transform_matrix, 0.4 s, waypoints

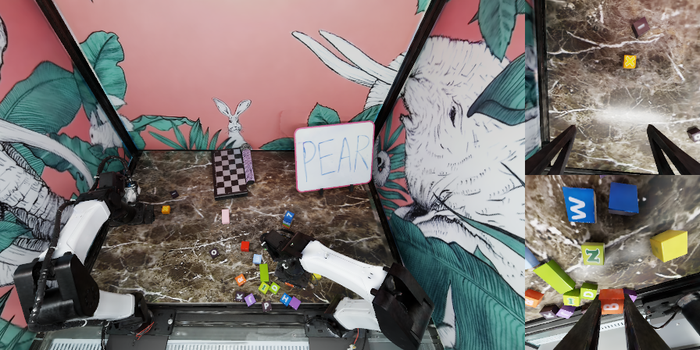R 118 -165 60, -1 -2 -100, -35 -94 2, 28. L 296 366 127, 28 3 -96, 11 -99 0, 93. Camera -111 -73 895, 62 1 -78, 1 -100 0
right matrix: 0.937 -0.348 -0.014 0.118 -0.349 -0.937 -0.019 -0.165 -0.007 0.023 -1.000 0.060; gripper: 0.028
left matrix: 0.952 0.111 0.285 0.296 0.108 -0.994 0.028 0.366 0.286 0.004 -0.958 0.127; gripper: 0.093

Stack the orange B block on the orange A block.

right matrix: 0.975 0.220 -0.026 0.220 0.220 -0.975 -0.024 -0.124 -0.031 0.018 -0.999 0.079; gripper: 0.018
left matrix: 0.953 0.111 0.283 0.296 0.108 -0.994 0.028 0.366 0.285 0.004 -0.959 0.127
